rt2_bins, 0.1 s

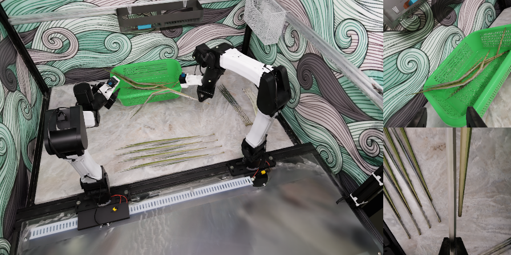R 257 -154 190, 13 23 -96, 91 -42 2, 6. L 407 197 208, 82 -56 -14, -53 -63 -57, 41. Camera -509 94 929, 63 -17 -75, -26 -97 0

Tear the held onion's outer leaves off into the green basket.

0 129 129 139 133 126 120 242 127 118 130 128 128 128 139
